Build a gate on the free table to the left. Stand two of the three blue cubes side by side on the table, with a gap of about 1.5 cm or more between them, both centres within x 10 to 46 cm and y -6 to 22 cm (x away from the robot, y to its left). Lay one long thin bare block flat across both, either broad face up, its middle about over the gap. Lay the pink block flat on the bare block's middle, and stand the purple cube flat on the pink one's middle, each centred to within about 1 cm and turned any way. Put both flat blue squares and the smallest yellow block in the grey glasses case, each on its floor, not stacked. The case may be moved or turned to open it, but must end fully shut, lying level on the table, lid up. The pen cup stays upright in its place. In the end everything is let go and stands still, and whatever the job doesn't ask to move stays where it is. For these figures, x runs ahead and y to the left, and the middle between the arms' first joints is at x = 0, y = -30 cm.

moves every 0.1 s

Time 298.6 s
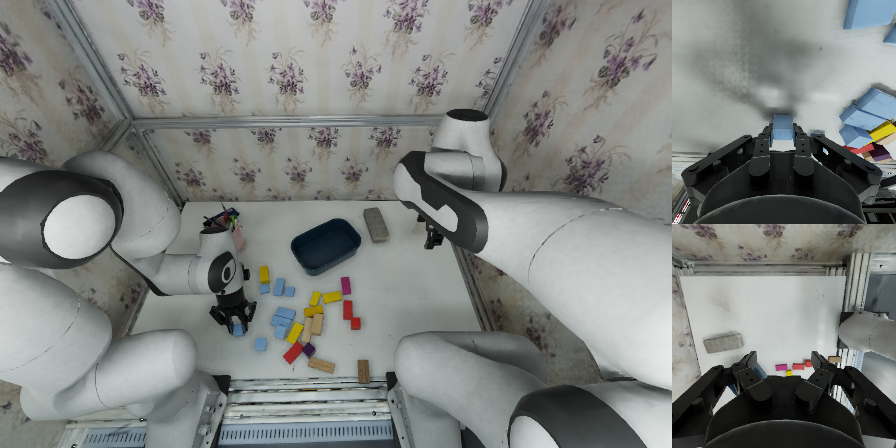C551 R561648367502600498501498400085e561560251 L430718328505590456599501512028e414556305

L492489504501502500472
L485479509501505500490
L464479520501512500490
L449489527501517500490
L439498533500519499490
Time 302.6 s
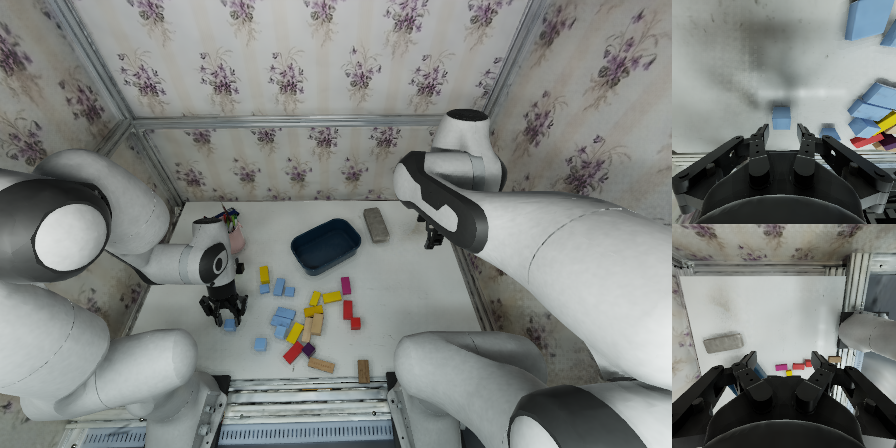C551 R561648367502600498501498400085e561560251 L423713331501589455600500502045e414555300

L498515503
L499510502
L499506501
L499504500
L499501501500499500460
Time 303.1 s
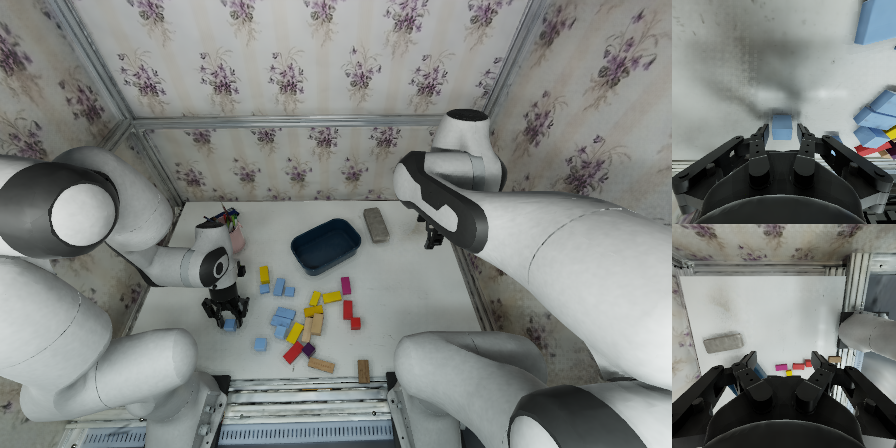C551 R561648367502600498501498400085e561560251 L422718332501590455600500502043e411557307

L499500501500499500460
L500500500500500500460
L500500500500500500467
L500500500500500500472
L500500500500500500472
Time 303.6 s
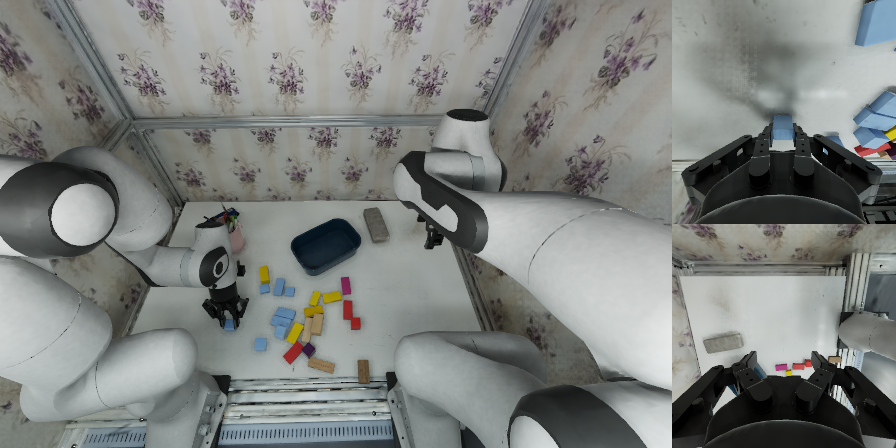C551 R561648367502600498501498400085e561560251 L422718332501590456600500503028e411557307

L494490503500502500472
L488480507501503500490
L469480517501509500490
L457488524501515500490
L447497529500517500490
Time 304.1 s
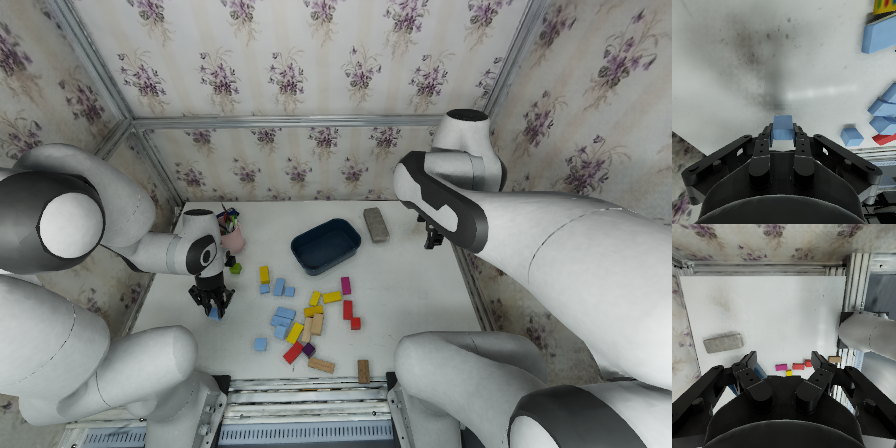C551 R561648367502600498501498400085e561560251 L408711340494590458599500485028e410555301

L446497531500518500490
L449495530499517501490
L451496528499516501490
L460500523499514500490
L466503519499511500490
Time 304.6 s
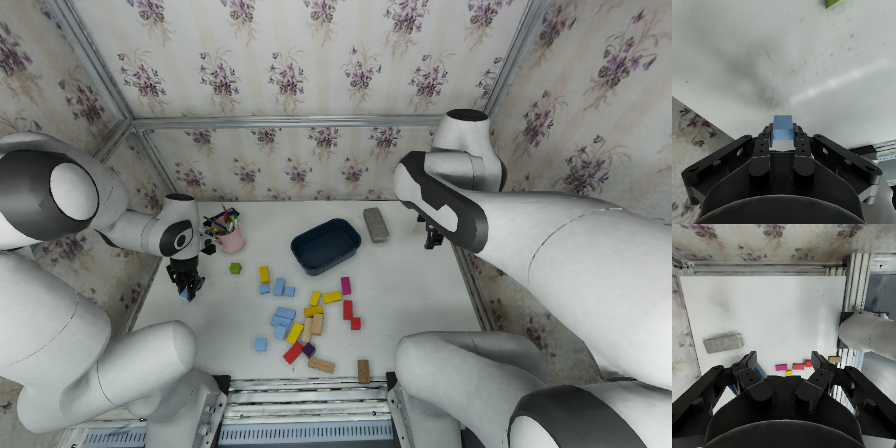C551 R561648367502600498501498400085e561560251 L383710354482590461590499457028e402557308

L479507512499507501490
L487510509500503501490
L496507503
L499502501
L499498501
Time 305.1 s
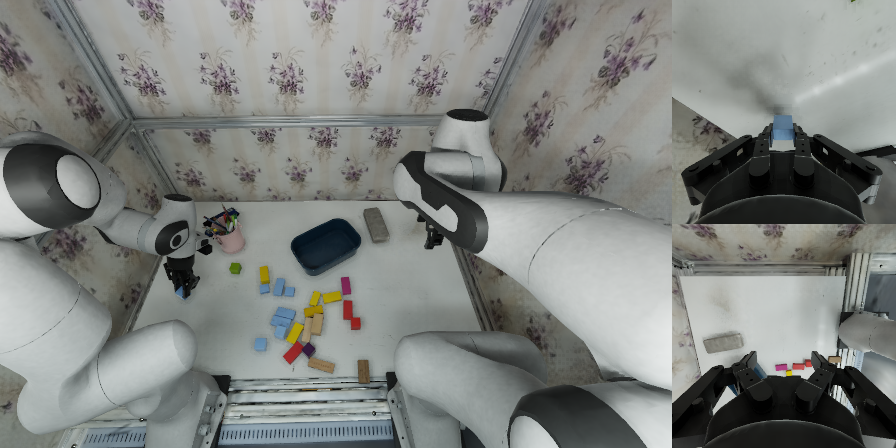C551 R561648367502600498501498400085e561560251 L379713356480590461588500453028e399560313

hold
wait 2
L500505500
L500512500
L501515501
L500512502
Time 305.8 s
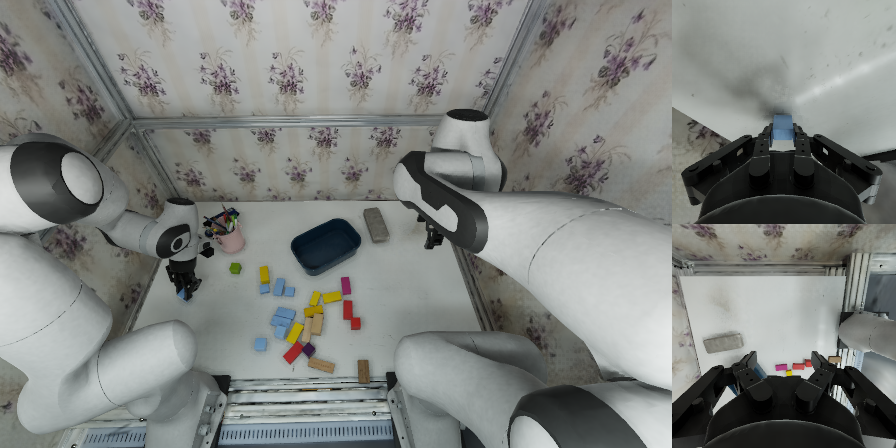C551 R561648367502600498501498400085e561560251 L379716356480590461588500453028e397561316

L499506502
L499504501
L500503500500500500514
L500502500500500500512
L500501501500500500512
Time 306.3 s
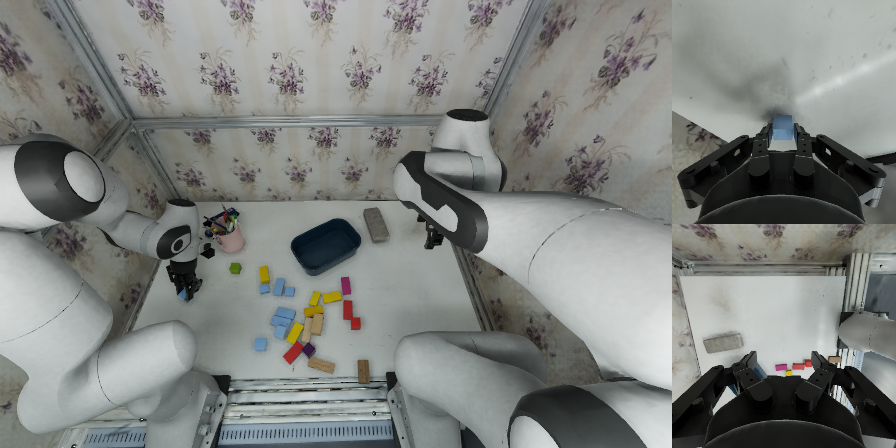C551 R561648367502600498501498400085e561560251 L379718356479590461588500453034e396562317

L500501501500500500506
hold
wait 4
L500489500
L500477500
L500457499
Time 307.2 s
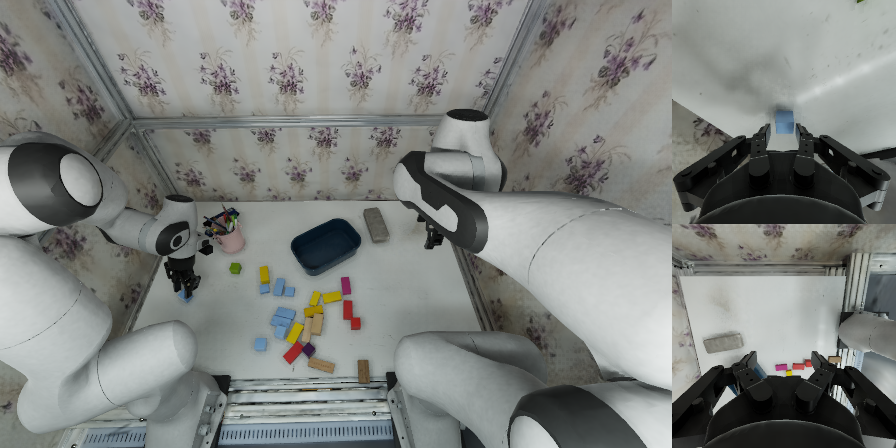C551 R561648367502600498501498400085e561560251 L378712357479590461588500453040e399560312

L501447498
L517447497500504499500
L533454496501508498500
L555478491502516497500
L561495488502521497500
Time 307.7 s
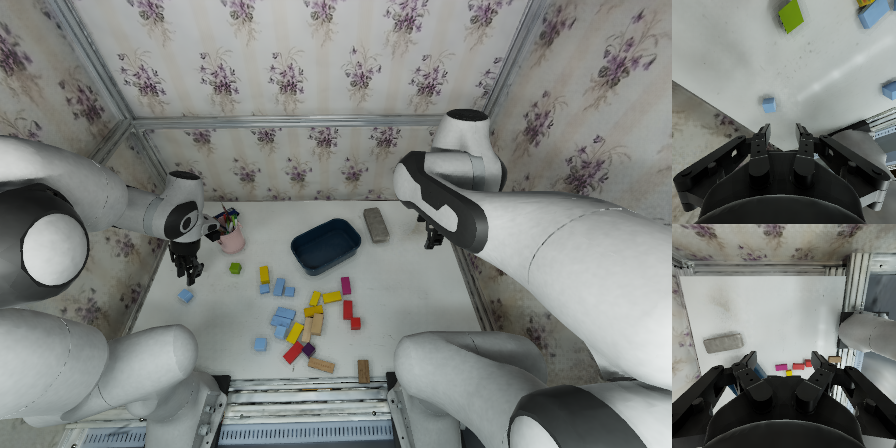C551 R561648367502600498501498400085e561560251 L394691356474591468578499437040e413553288

L562510482502522498500
L559512480502523498500
L555511474502523499500
L554511468501522500500
L550511463500522501500
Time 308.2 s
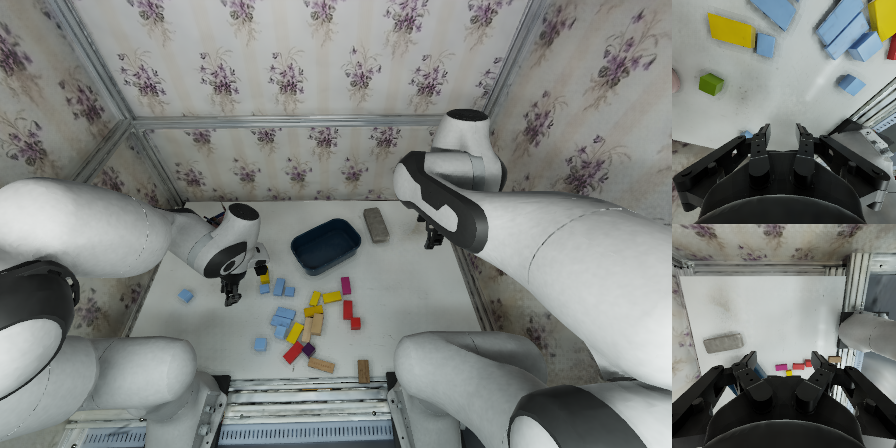C551 R561648367502600498501498400085e561560251 L425697343465592483543500410040e419554276

L548511461500523501500
L541510458500522502500
L537510456500520502500
L528510462500517503500
L522511468499514503500
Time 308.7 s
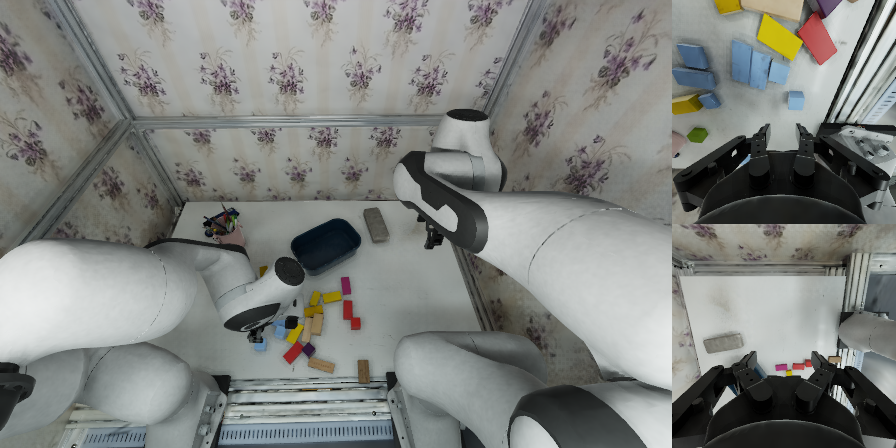C551 R561648367502600498501498400085e561560251 L445702323457590498505501400040e419554269

L512513480499507502500
L507513488499503500500
L501508497
L499502499
L498499501
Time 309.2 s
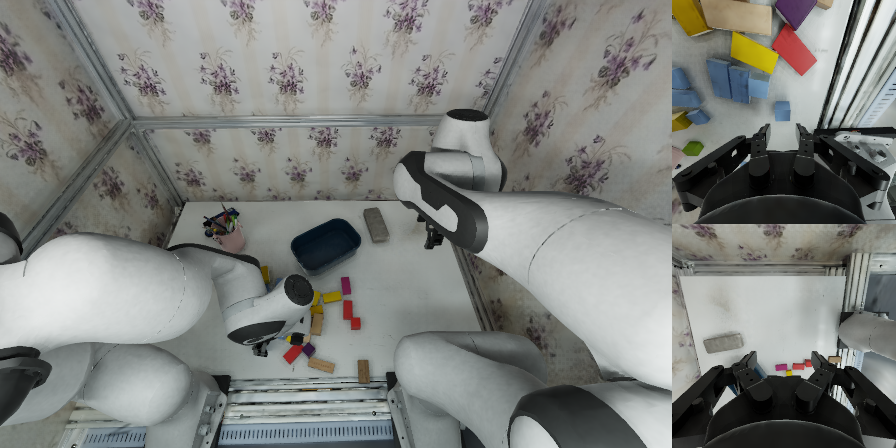C551 R561648367502600498501498400085e561560251 L448706318457590499500499400040e422554273

hold
hold
hold
hold
hold
hold
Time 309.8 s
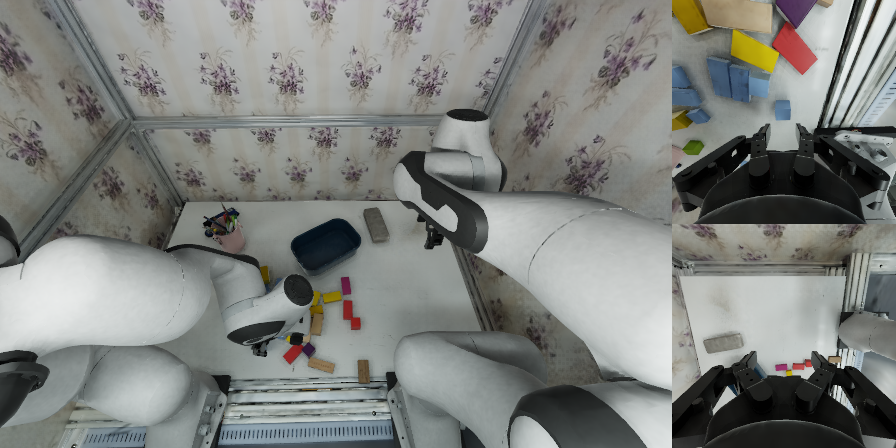C551 R561648367502600498501498400085e561560251 L448706318456590499500499400040e422554275

hold
L500510501
L500521501501499501500
L501527500
L502524500
L501515503
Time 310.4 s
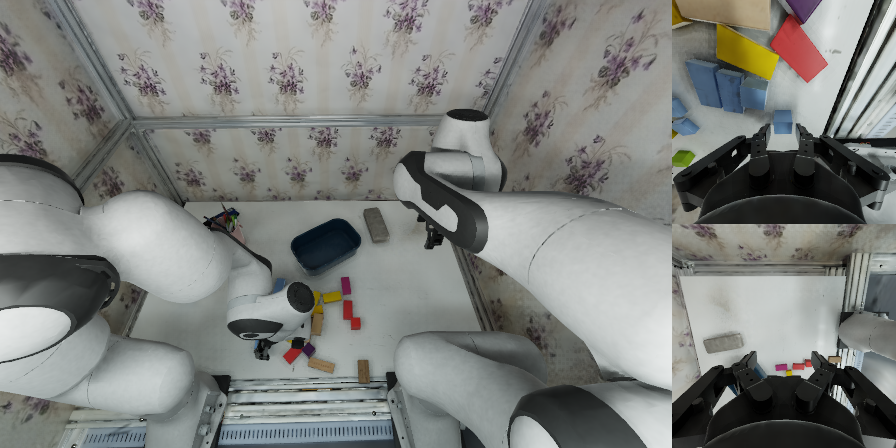C551 R561648367502600498501498400085e561560251 L447716318455589499501500400040e426555293

L501511501
L502506501
L501503501
L501501500500500499460
L500500500500500499460
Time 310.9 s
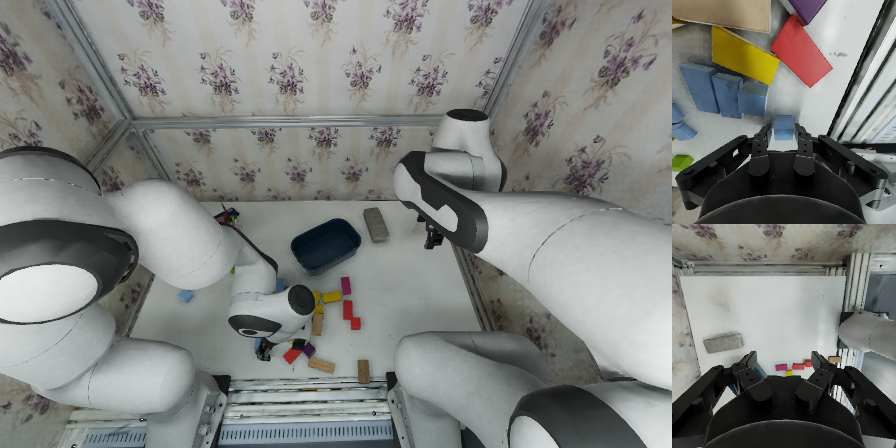C551 R561648367502600498501498400085e561560251 L448718318456590500501500400033e426557300

L500500500500500500463
L499499500500500500472
L501500500500500500473
L501500500500500500473
L501500500500500500473
hold
L496489506500497499490
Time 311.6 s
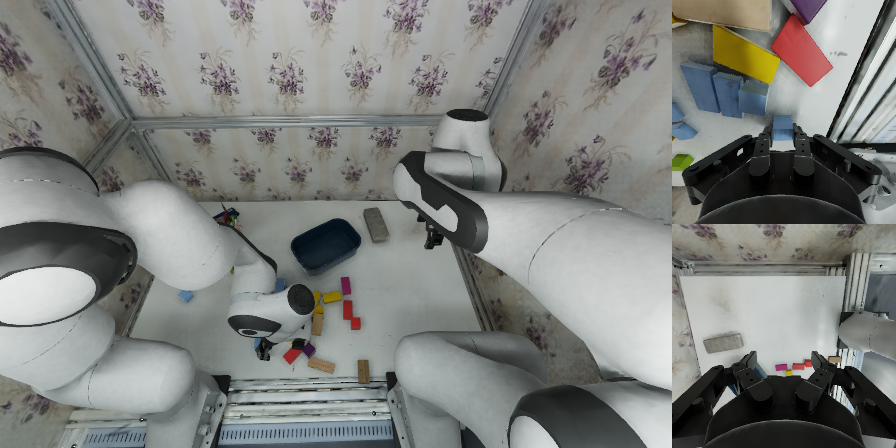C551 R561648367502600498501498400085e561560251 L447717319456590499502500400027e426556298

L492477513500494499490
L477473533502487498490
L467479543502481497490
L458486548498477495490
L456485550498476496490
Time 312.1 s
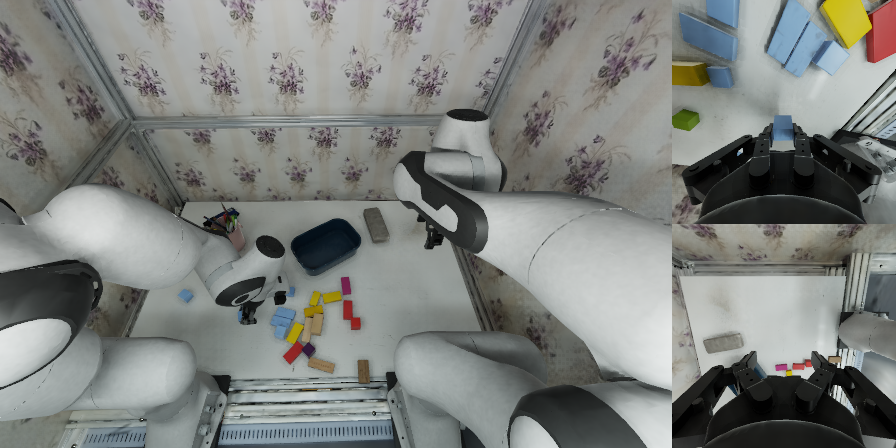C551 R561648367502600498501498400085e561560251 L432706338463592487534501406027e421554284

L456482546500476498490
L453482543500477500490
L448484538498477500490
L446484537497477500490
L445483534497477501490
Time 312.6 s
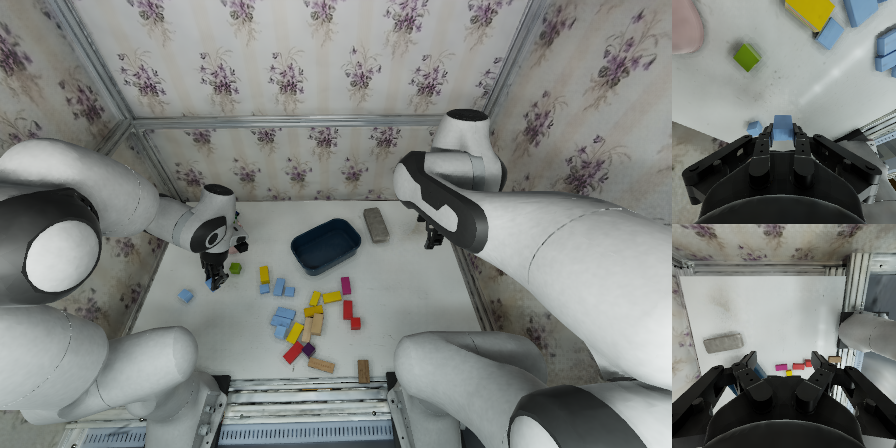C551 R561648367502600498501498400085e561560251 L404697359473592471573499431027e414554295

L443483531497476503490
L450500523497481503490
L457517519498486502490
L480537508499493501490
L495542503
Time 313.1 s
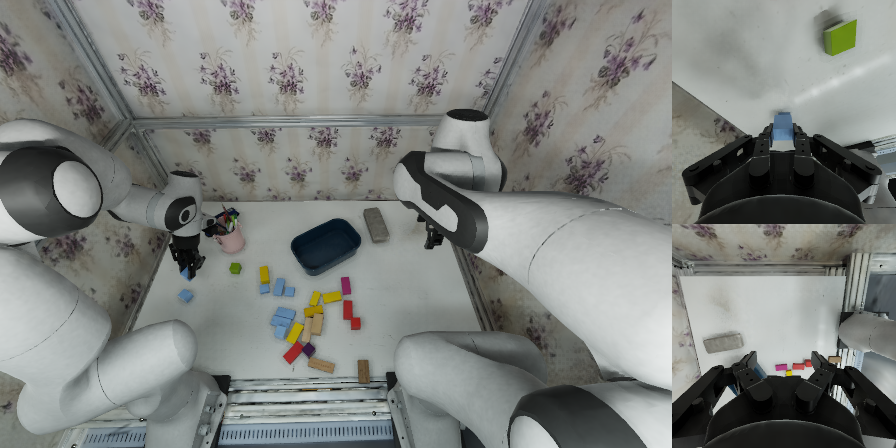C551 R561648367502600498501498400085e561560251 L384704367480590461588499453027e402559311

L504533500
L500522501
L496508502
L498502502
hold
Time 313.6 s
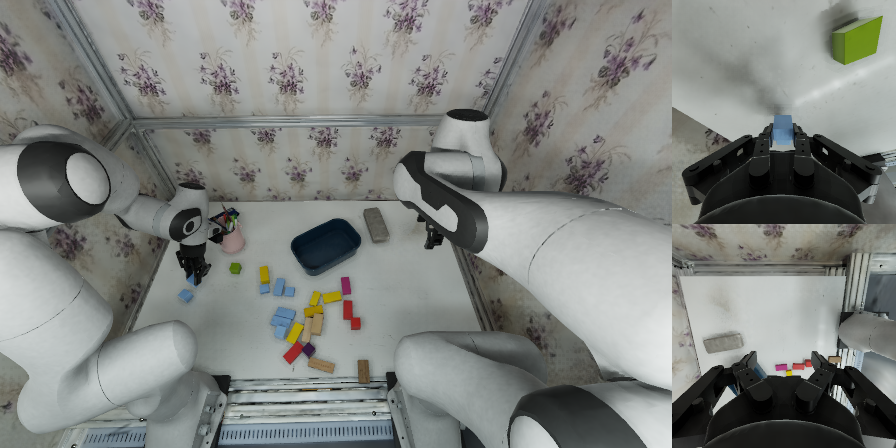C551 R561648367502600498501498400085e561560251 L384712368479590461588500453027e398562319

hold
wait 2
L500506500
L500512500
L500515500
L499513500
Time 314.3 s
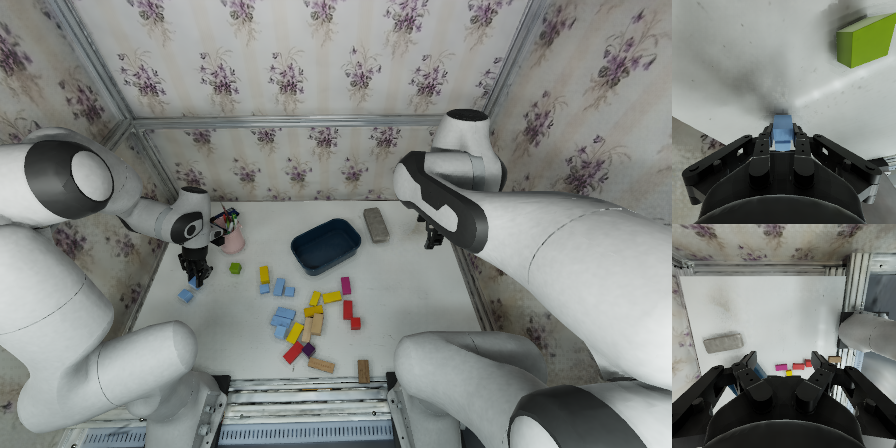C551 R561648367502600498501498400085e561560251 L385716367479590461588500453027e397564321

L499506502
L500503502
L500502501500500501514
L500502500500500500513
L500502500500500500513
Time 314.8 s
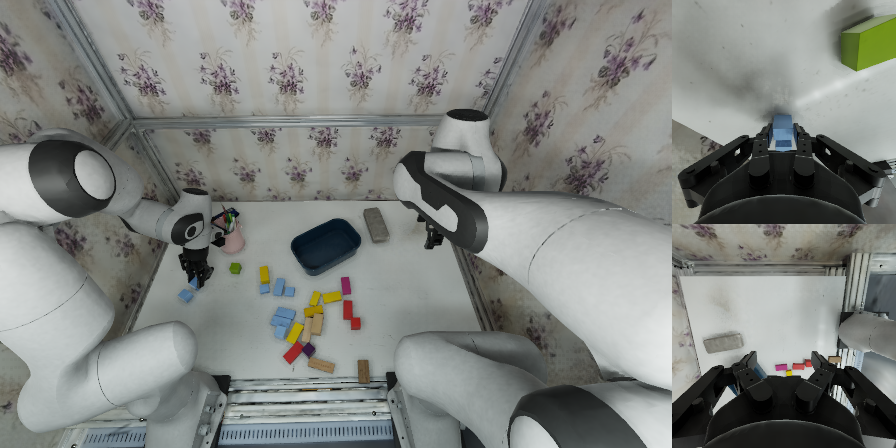C551 R561648367502600498501498400085e561560251 L384717367479590461588500453037e396565322

L500501501500500500507
hold
hold
hold
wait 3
L500487500
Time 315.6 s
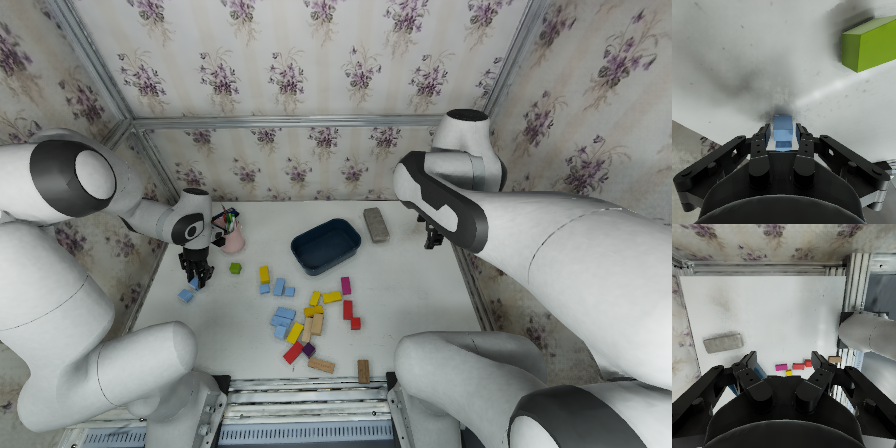C551 R561648367502600498501498400085e561560251 L384717368479590461588500453040e397564321

L500474500
L501452499
L502441497
L527455488501507495500
L551475480501514491500
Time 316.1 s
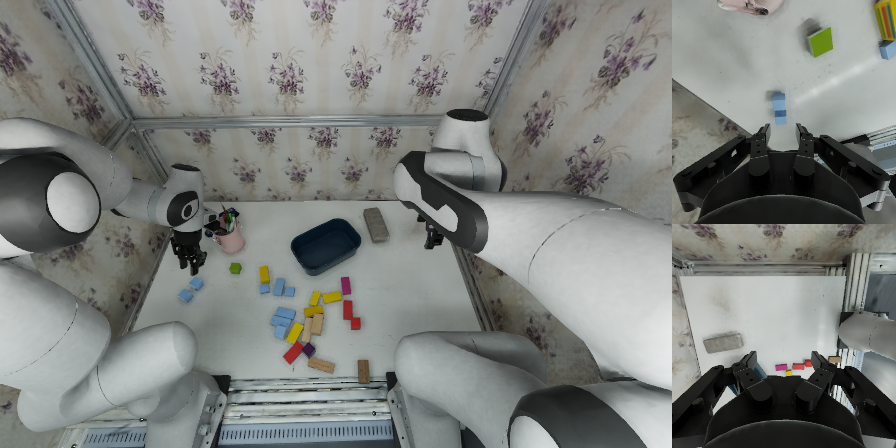C551 R561648367502600498501498400085e561560251 L391695366480591464584497446040e407556303

L568498472502517490500
L565504474502518490500
L561506473503518490500
L561507470503518490500
L561506468504519491500
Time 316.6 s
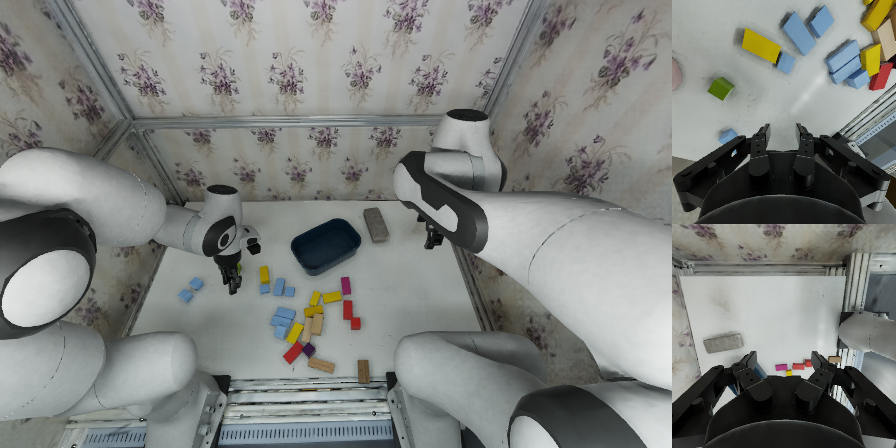C551 R561648367502600498501498400085e561560251 L426697352485595474558487420040e417553286

L560506467503519491500
L558506466503519492500
L557506465504519492500
L556506463505519493500
L555506461505519493500
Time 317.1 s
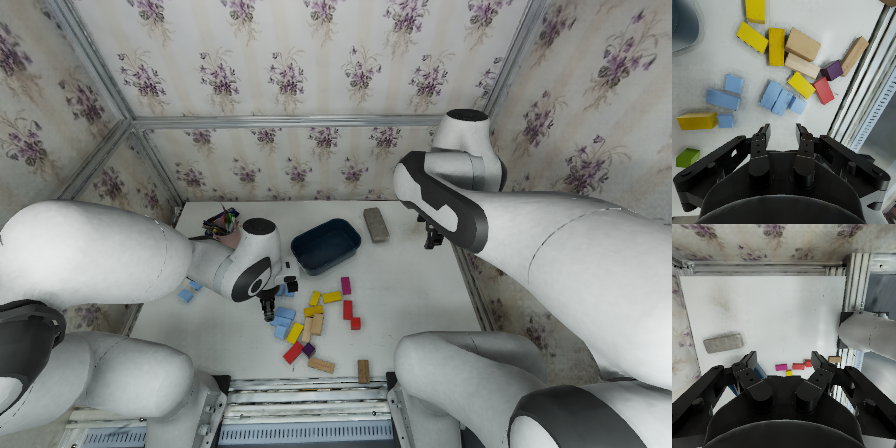C551 R561648367502600498501498400085e561560251 L457701334491599486523488403040e419554275

L554507460504519494500
L553507460504520494500
L551508459505519495500
L549507460505518495500
L540507464504516497500
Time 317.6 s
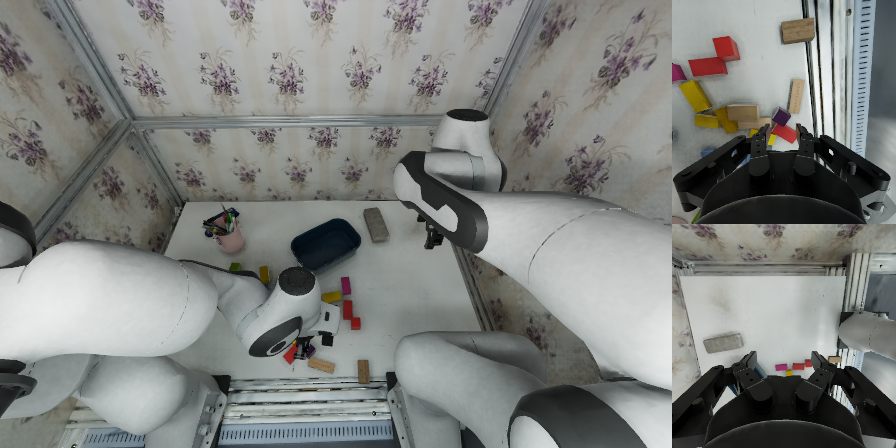C551 R561648367502600498501498400085e561560251 L485704312498600497485496401040e422554275

L533508471504513498500
L520512484503508499500
L512514490501503499500
L503509498
L501502501
